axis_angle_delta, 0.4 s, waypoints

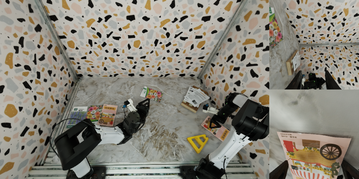R 286 -502 23, -14 14 -98, 65 -74 -20, 94. L 335 -27 211, 87 -50 0, 0 0 100, 39. Camera -55 61 795, 64 -2 -77, -1 -100 1

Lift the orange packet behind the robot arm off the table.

right position: -0.3 0.6 -0.9; rotation: -0.55 -0.81 -0.21 2.4; gripper: 9.5
left position: 0.0 0.0 0.0; gripper: 4.0
